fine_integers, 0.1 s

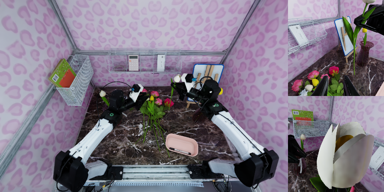R 365 -95 409, 60 80 -3, 80 -59 14, 2. L 340 58 350, 57 -81 -11, -82 -57 -4, 27. Camera -103 68 885, 63 0 -77, -1 -100 -1
36451,-9543,40859,-16683,-9877,-17348,219,33967,5821,34952,17443,-9537,15909,2681

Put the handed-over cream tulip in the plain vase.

36489,-16935,44040,-19160,-8099,-17902,0,31005,10761,28310,20809,-10045,13332,2726
